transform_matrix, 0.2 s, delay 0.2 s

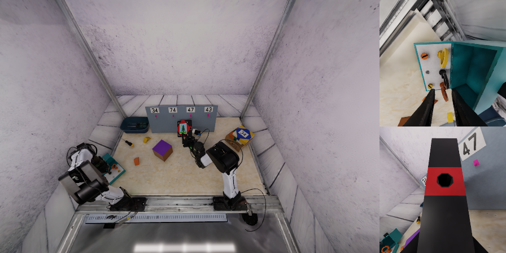R 412 -29 167, 85 52 6, 45 -68 -58, 30. L 184 487 97, 6 6 -100, 62 78 9, 29. Camera -142 -67 893, 66 0 -75, 0 -100 0
right matrix: 0.265 0.453 0.851 0.412 -0.520 -0.676 0.521 -0.029 0.812 -0.581 0.056 0.167; gripper: 0.030
left matrix: -0.781 0.622 0.062 0.184 0.625 0.779 0.061 0.487 -0.011 0.086 -0.996 0.097; gripper: 0.029

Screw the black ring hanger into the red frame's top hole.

right matrix: 0.265 0.453 0.851 0.413 -0.520 -0.677 0.521 -0.029 0.812 -0.581 0.056 0.168; gripper: 0.000
left matrix: -0.793 0.607 0.054 0.182 0.609 0.792 0.048 0.485 -0.013 0.071 -0.997 0.101; gripper: 0.028
